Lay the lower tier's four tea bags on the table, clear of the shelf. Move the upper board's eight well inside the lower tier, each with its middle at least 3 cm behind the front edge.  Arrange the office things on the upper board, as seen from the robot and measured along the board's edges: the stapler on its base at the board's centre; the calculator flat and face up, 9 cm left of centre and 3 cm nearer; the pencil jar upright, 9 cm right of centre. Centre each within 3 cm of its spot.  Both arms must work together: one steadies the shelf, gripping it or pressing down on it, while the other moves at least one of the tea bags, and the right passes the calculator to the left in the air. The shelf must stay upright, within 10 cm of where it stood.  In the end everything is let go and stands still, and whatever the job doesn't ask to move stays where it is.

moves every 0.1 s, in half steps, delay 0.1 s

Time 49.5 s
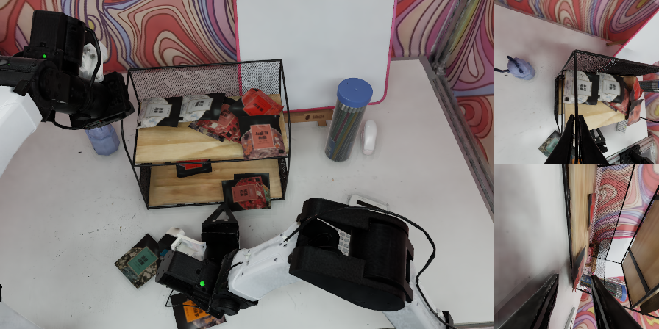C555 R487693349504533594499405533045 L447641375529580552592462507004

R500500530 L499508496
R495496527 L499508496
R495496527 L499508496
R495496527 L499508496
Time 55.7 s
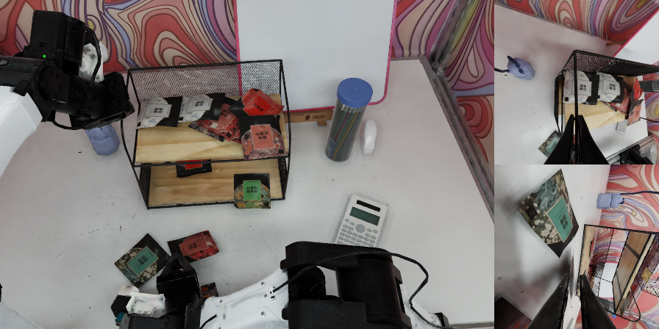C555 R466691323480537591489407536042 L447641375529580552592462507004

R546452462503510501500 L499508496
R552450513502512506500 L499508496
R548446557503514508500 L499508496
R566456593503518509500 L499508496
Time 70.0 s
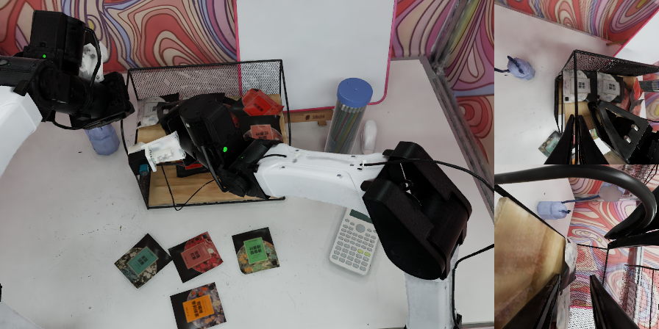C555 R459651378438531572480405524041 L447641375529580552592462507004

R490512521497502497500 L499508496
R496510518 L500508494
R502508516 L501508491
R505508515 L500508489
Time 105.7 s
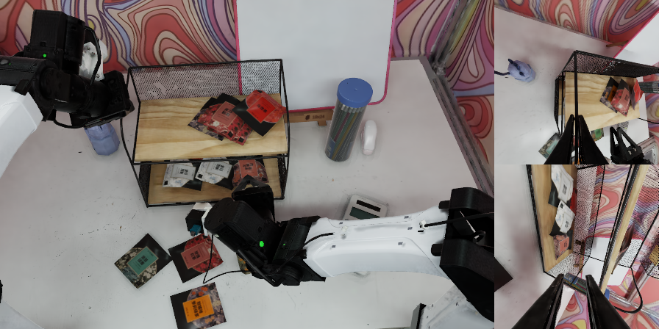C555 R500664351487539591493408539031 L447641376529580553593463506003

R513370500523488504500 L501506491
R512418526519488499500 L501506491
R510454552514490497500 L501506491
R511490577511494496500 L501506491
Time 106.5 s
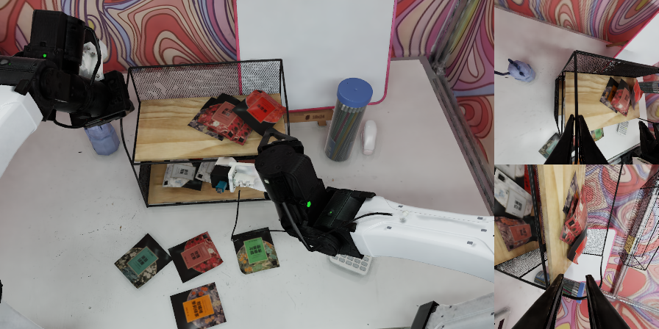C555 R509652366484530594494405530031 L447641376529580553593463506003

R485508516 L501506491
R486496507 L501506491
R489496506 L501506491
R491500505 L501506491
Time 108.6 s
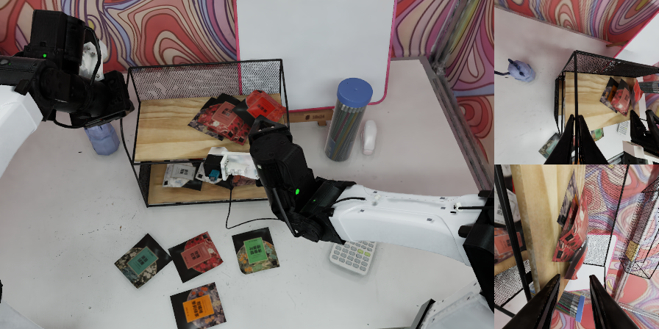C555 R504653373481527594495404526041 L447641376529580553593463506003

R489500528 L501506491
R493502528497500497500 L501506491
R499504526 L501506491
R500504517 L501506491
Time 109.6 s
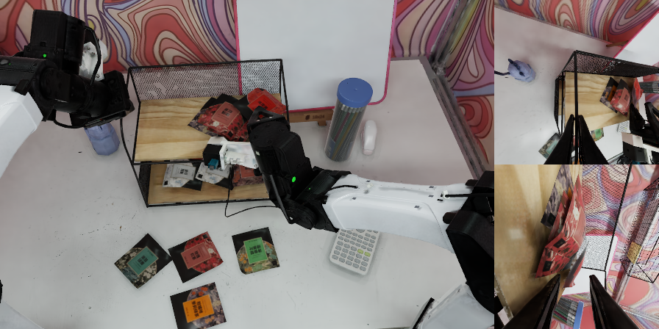C555 R504653378481527594495404527041 L447641376529580553593463506003

R499504503 L501506491
L501506491
L501506491
L501506491
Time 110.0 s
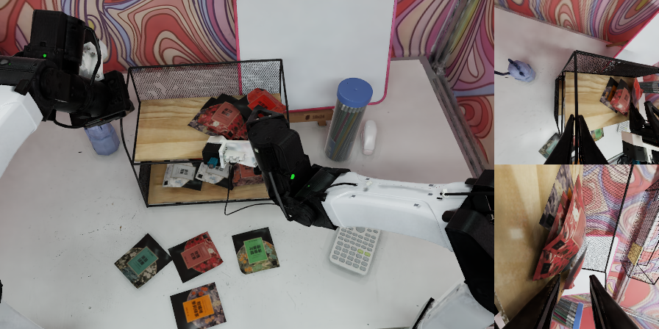C555 R504653378481528594494404527041 L447641376529580553593463506003

L501506491
L501506491
L501506491
L501506491
L501506491
R500502500498502501460 L501506491
R499502498498502501460 L501506491
R500496500501502502480 L501506491
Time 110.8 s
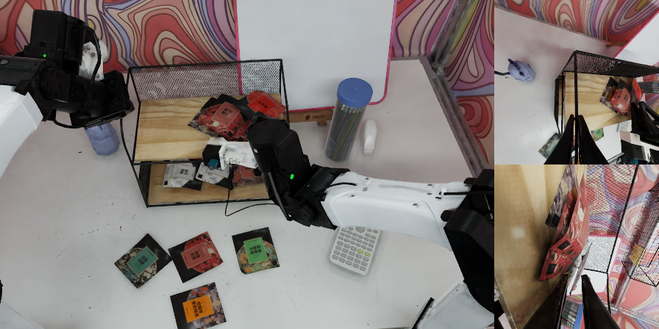C555 R504653379482528594494404527004 L447641376529580553592463506003

R503506497 L501506491
R502510495 L501506491
R502510495 L501506491
R502510495 L501506491
R504512492496500495498 L501506491
R507512491495502493498 L501506491
R499494481492498496498 L501506491
R494474472489496500498 L501506491
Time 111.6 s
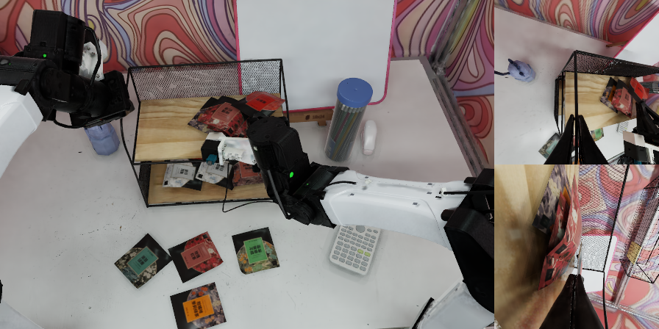C555 R503652379482527595496404527002 L447641376529580553592462506003

R493452475481496518498 L501506491
R487438477475494537498 L501506491
R479434489466494559498 L501506491
R471430498460496576498 L501506491
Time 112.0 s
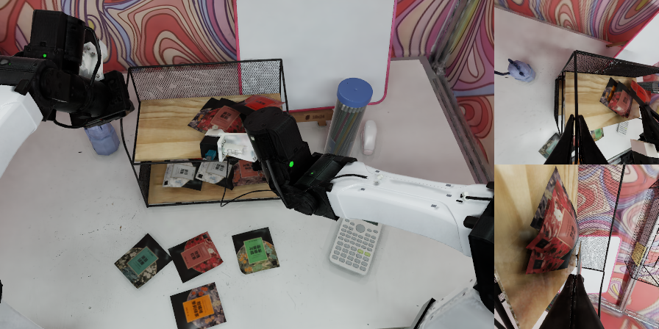C555 R502649376479537591499407537003 L447641376529580553592462506003

R472430504454502585497 L501506491
R472432506448504585497 L501506491
R470438505443506578497 L501506491
R466446506441506573497 L501506491
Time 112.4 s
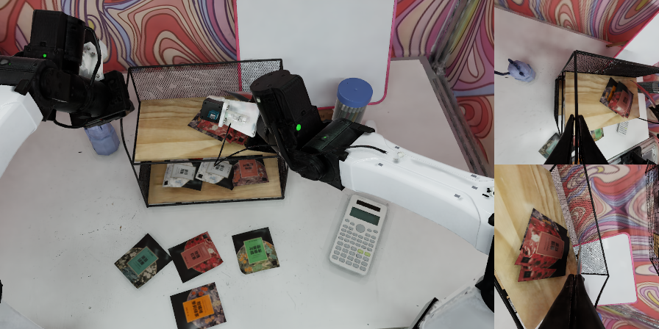C555 R499639378464549580533427560004 L447641376529580553592462506003

R471456508456504554497 L501506491
R477460508472502540497 L501506491
R484468504486502526497 L501506491
R484466504496500518497 L501506491
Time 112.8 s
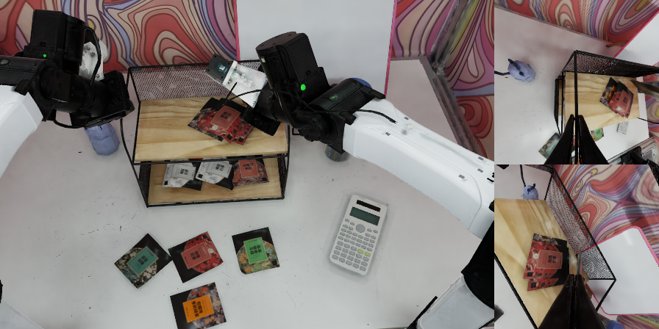C555 R497636379457557570547448571004 L447641376529580553592462506003

R487466505504500516497 L501506491
R488464509507502514497 L501506491
R489462510509502514497 L501506491
R489462510509502514497 L501506491
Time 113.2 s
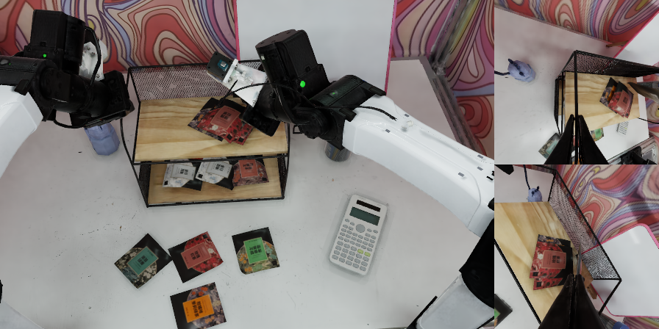C555 R497637378456558569548451573004 L447641376529580553592462506003

R489462510510502511497 L501506491
R491466510510500509497 L501506491
R494474507507500508497 L501506491
R497486503 L501506491
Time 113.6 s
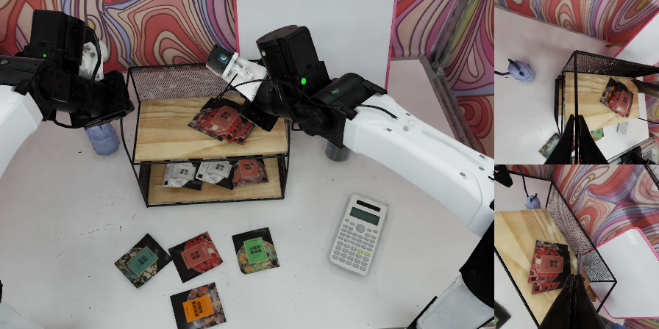C555 R495633380454554571551451571004 L447641376529580553592462506003

R500494500 L501506491
L501506491
L501506491
L501506491
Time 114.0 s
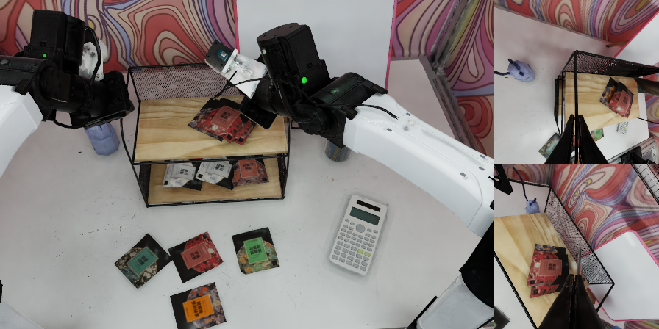C555 R495632380453553571551451570004 L447641376529580553592462506003

R495514508504494492497 L500506489
R487530517508488486497 L501506491
R484546525508486482497 L501506491
R482562528507486478497 L501506491
R489568521501490480497 L501506491
R494566513501494485497 L501506491
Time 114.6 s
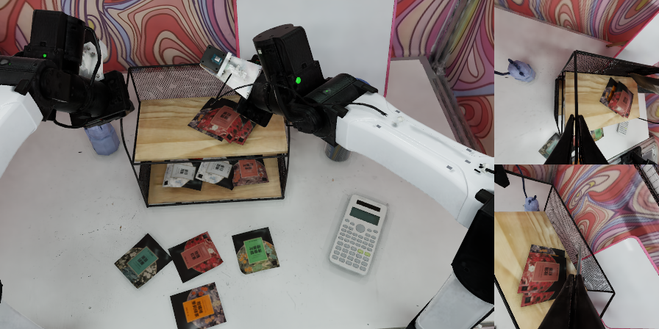C555 R492636383452552570544445571004 L447641376529580553592462506003

R495558504500494489497 L501506491
R496558499499494492497 L501506491
R489550487497488492497 L501506491
R483544472496480489497 L501506491
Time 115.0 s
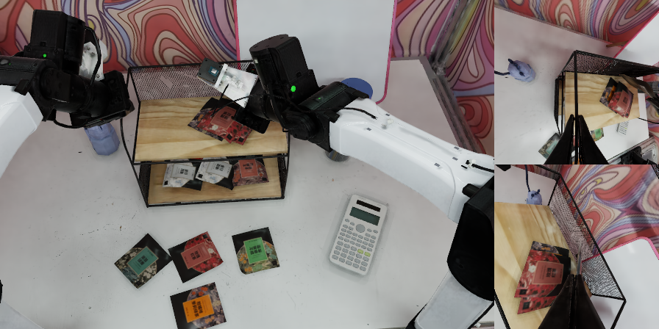C555 R492641383451553569542444572004 L447641376529580553592462506003

R479538467496466489497 L501506491
R481534464496454489497 L501506491
R482534462494444489497 L501506491
R485536459492438490497 L501506491
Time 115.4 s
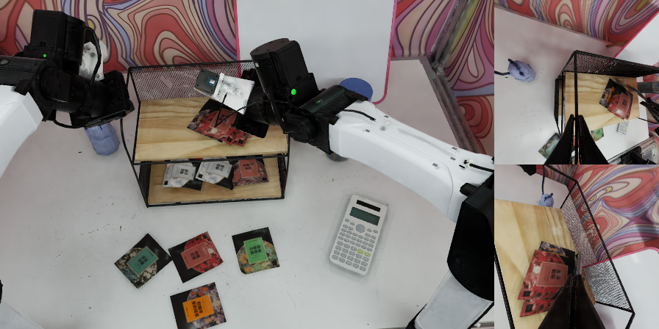C555 R489642380441553561529443577004 L447641376529580553592462506003

R483536453493434492497 L501506491
R481534447491432493497 L501506491
R478534440491436493497 L501506491
R480534435491444493497 L501506491
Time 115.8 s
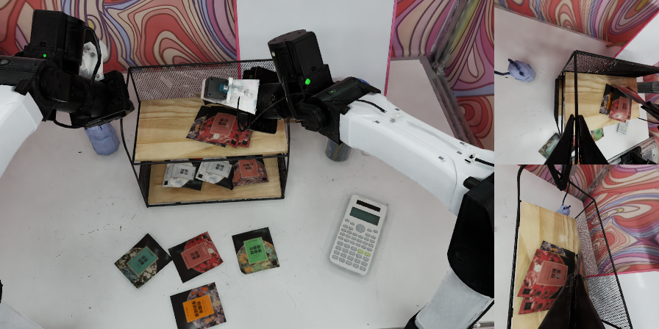C555 R488641377427553544507442581004 L447641376529580553592462506003

R488530438492466495497 L501506491
R493526445492486495497 L500506489
R500526442492494495497 L501506491
R504528435491496493497 L501506491
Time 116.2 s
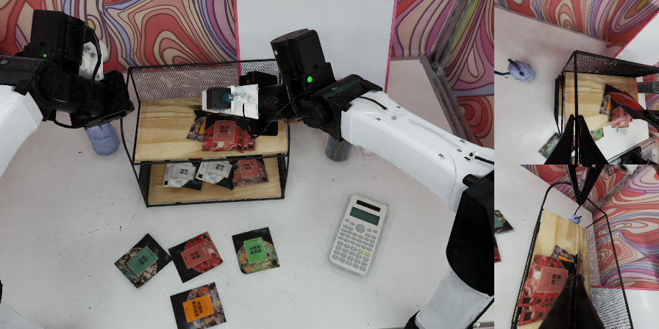C555 R487642372423552537499441581003 L447641376529580553592462506003

R506532440488494490497 L501506491
R508538457485494488497 L501506491
R511522477485496488497 L501506491
R511506483484496487497 L501506491
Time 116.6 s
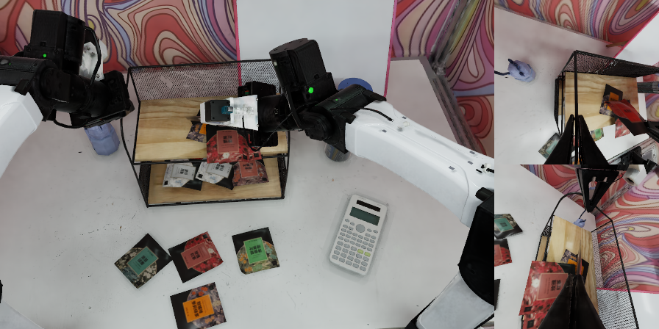C555 R486642367422552535497442581004 L447641376529580553592462506003

R509482490485496488497 L501506491
R504466499488496491497 L501506491
R501472502491496493497 L501506491
R501488504493498494497 L501506491
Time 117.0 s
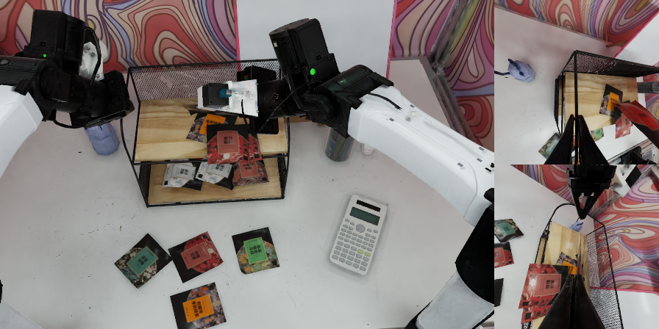C555 R486633368422553534497442582004 L447641376529580553592462506003

R504512499491498493497 L501506491
R504528494490496491497 L501506491
R504532494490496491497 L501506491
R502530495491496493497 L501506491
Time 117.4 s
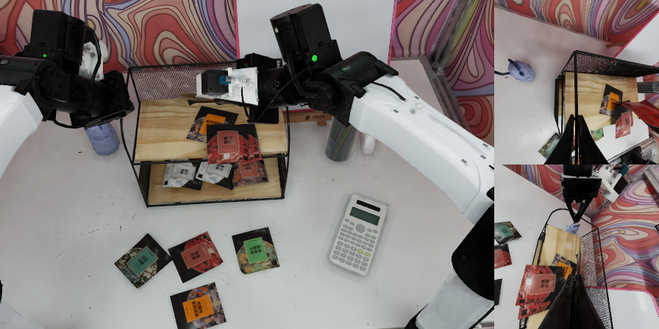C555 R486629369422553534497443582004 L447641376529580553592462506003

R501526496493496494497 L501506491
R501524496493496494497 L501506491
R501520496495498493497 L501506491
R501514497 L501506491
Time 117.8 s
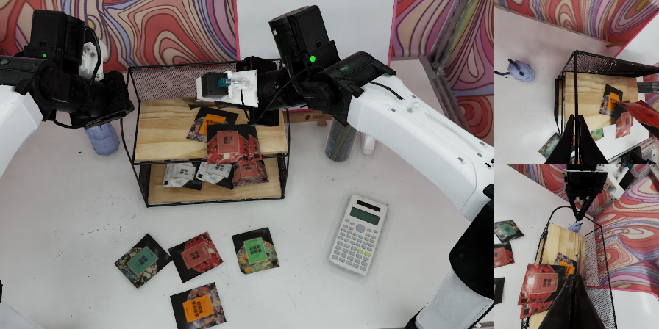C555 R486632368423555532495445583004 L447641376529580553592462506003

R501504497 L501506491
L501506491
L501506491
L501506491
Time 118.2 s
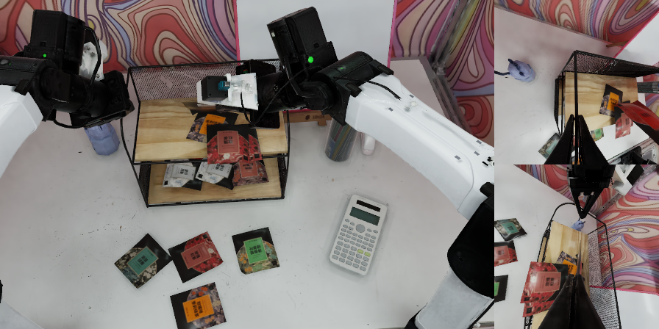C555 R486633368424556531494445584004 L447641376529580553592462506003

R499506520492494503497 L500506489
R499514539485486505497 L501506491
R499520568480486509497 L501506491
R499528579478488510497 L501506491
R494536564484490510497 L501506491
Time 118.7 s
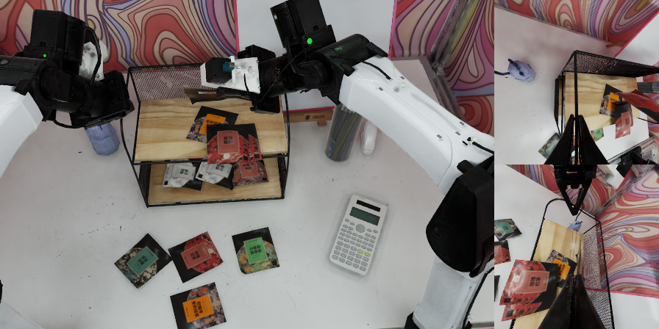C555 R487634380421555526494450587004 L447641376529580553592462506003

R489540545491490510497 L501506491
R492538518496494508497 L501506491
R491530512502496506497 L501506491
R496534501501498504497 L501506491
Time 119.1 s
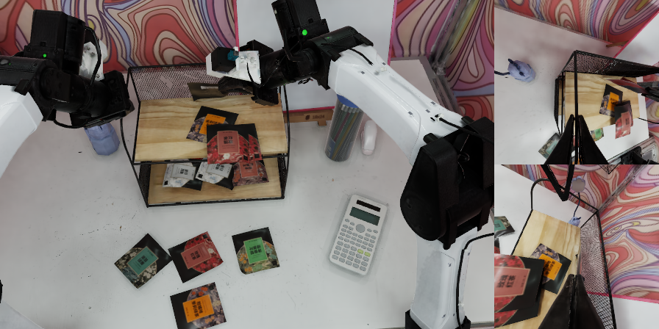C555 R486640386419554522493453588004 L447641376529580553592462506003

R501544496496500501497 L501506491
R502536495 L501506491
R504528492495500498497 L501506491
R505528492492502495497 L501506491
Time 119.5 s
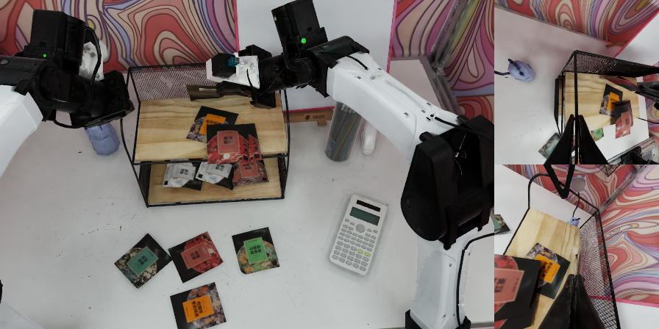C555 R485642387418552523493451587004 L447641376529580553592462506003

R507528491492502495497 L501506491
R507528489492502495497 L501506491
R507528489492502495497 L501506491
R507526489492502495497 L501506491
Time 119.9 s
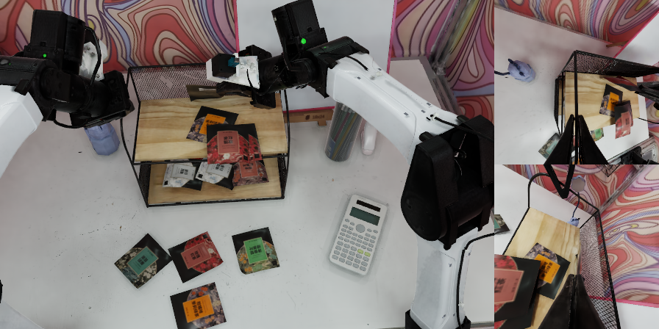C555 R485642387417551523493451587004 L447641376529580553592462506003

R507526491490502495497 L501506491
R508524493490502495497 L501506491
R506522493490502495497 L501506491
R506522493490502495497 L501506491
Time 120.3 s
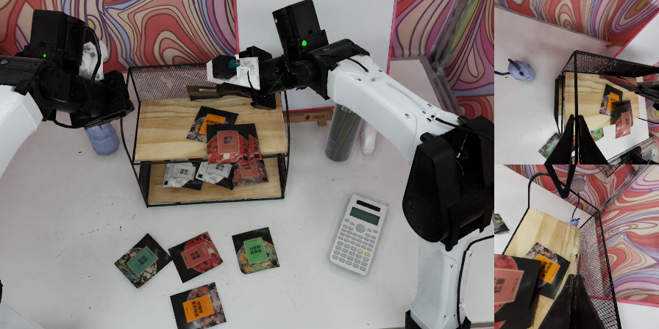C555 R485642387417551523494450586004 L447641376529580553592462506003

R507520478474500493497 L501506491
R508518463459500492497 L501506491
R511514454454502491497 L501506491
R508516452459502492497 L501506491
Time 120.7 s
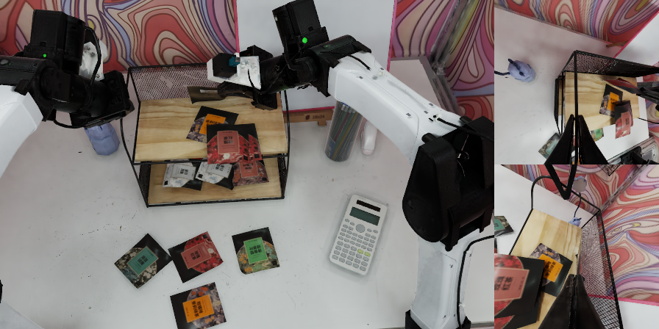C555 R486642384419555520493457590004 L447641376529580553592462506003

R505512460473502495497 L501506491
R503506463484502497497 L501506491
R507508455487502498497 L501506491
R506508447487502498497 L501506491
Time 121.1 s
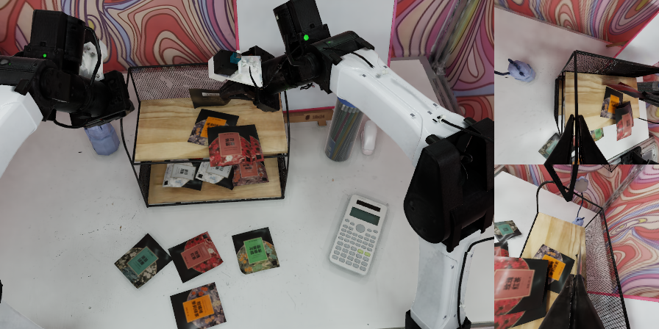C555 R487641382419555519494460591003 L447641376529580553592462506003

R503508445487502498497 L501506491
R500508447489500498497 L501506491
R500510447489500498497 L501506491
R500510447486498497497 L501506491
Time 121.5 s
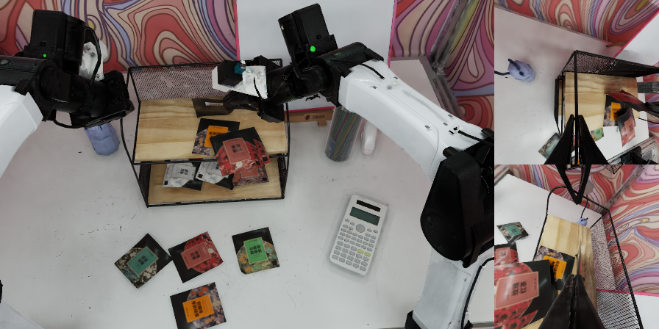C555 R489641376419556520495460592004 L447641376529580553592462506003

R502510459488498496497 L501506491
R502510470491498493497 L501506491
R501484480502498493497 L501506491
R503456484511498496497 L501506491
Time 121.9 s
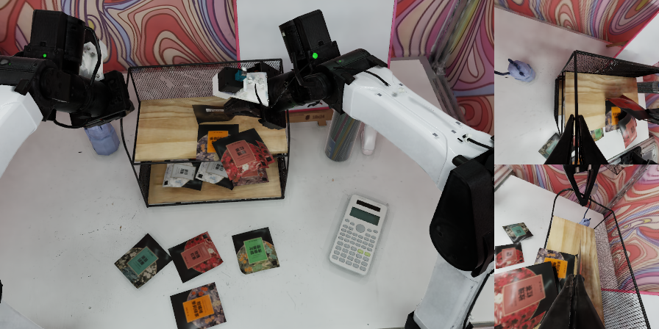C555 R489641373420556520495460592003 L447641376529580553592462506003

R499440485513496500497 L501506491
R497426491517496505497 L501506491
R492428496518496508497 L501506491
R489432500519496510497 L501506491
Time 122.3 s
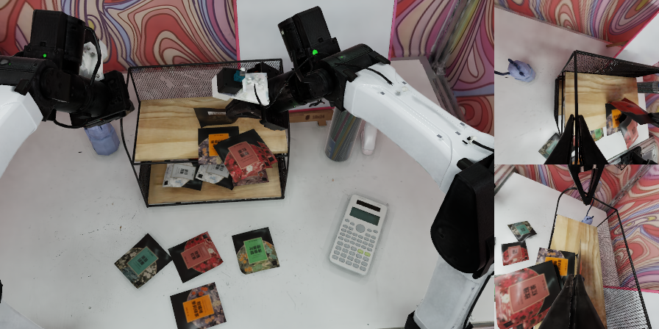C555 R490641371422560518493463593004 L447641376529580553592462506003

R488434502521496511497 L501506491
R488434502521496511497 L501506491
R488434502521496511497 L501506491
R489434504521496511497 L500506489
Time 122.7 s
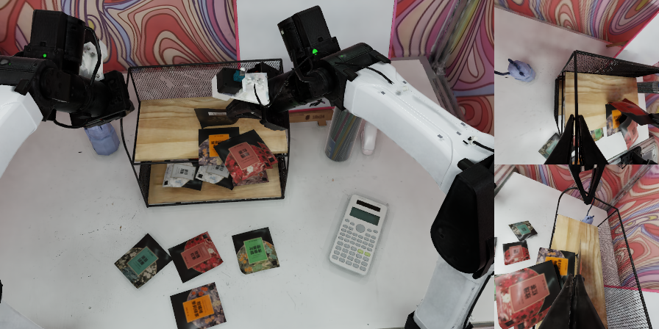C555 R490640371423561518493463593004 L447641376529580553592462506003

R489436504519496512497 L501506491
R491444505517496511497 L501506491
R494462507514498508497 L501506491
R494482507508498505497 L501506491
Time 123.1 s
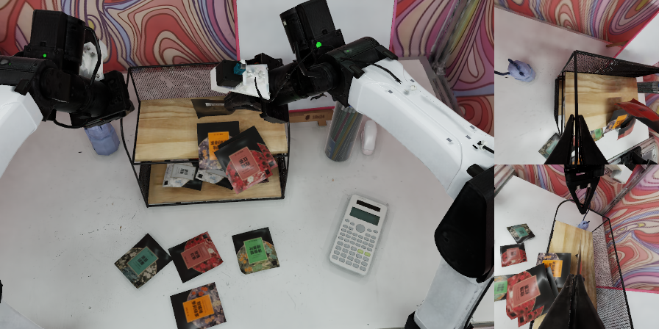C555 R490633371420556522493456589004 L447641376529580553592462506003

R495498504 L501506491
R496504501 L501506491
R496506501 L501506491
R497508499 L501506491
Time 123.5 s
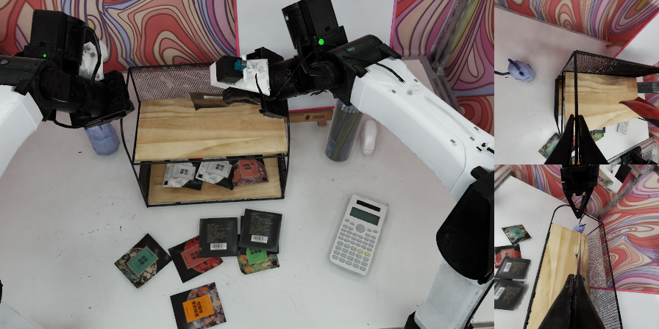C555 R489631372419554523494453588004 L447641376529580553592462506003

R497508499 L501506491
R499508498 L501506491
R499510498 L501506491
R500510500 L501506491
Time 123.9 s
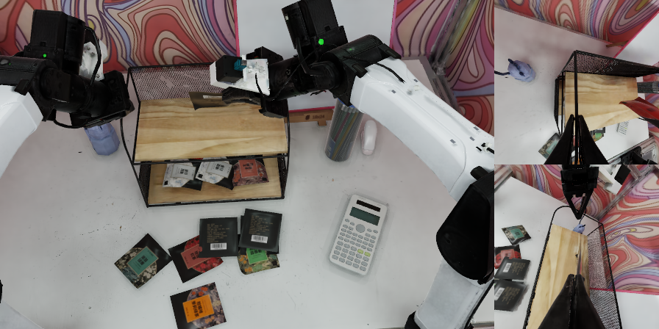C555 R489631371419554523494453588004 L447641376529580553592462506003

R500510500 L501506491
R500510500 L501506491
R500510500 L501506491
R500508500 L501506491
R500506500 L501506491
R500504500 L501506491
R500504500 L501506491
R499502496514502497497 L501506491
R497498492531502493497 L501506491
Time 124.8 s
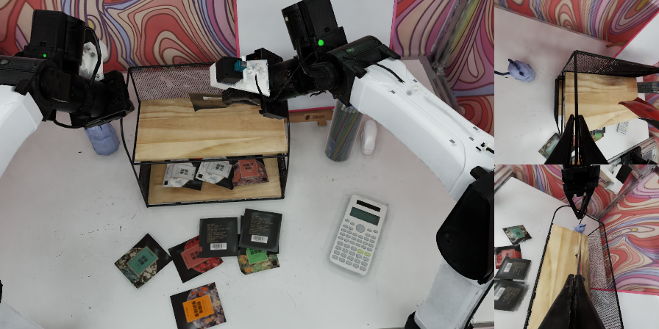C555 R489632371419554522493454588004 L447641376529580553592462506003

R498496467551504488497 L501506491
R504474447569506485497 L501506491
R507460425587506483497 L501506491
R507454421598508483497 L501506491
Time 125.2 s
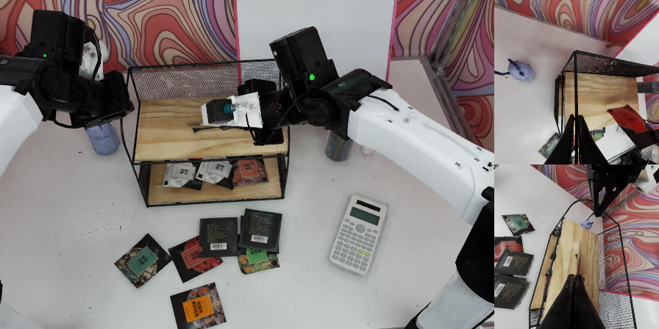C555 R487639359424557530484438577004 L447641376529580553592462506003

R508464416602512482497 L501506491
R511472419604516481497 L501506491
R505490438590526489497 L501506491
R503506456574538498497 L501506491
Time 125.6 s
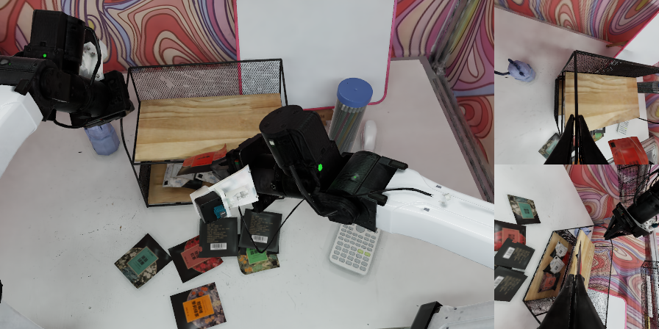C555 R485643336426548548471414542004 L447641376529580553592462506003

R498530488553552510497 L501506491
R498548507539562520497 L501506491
R493566522529570528497 L501506491
R491582522524572532497 L501506491
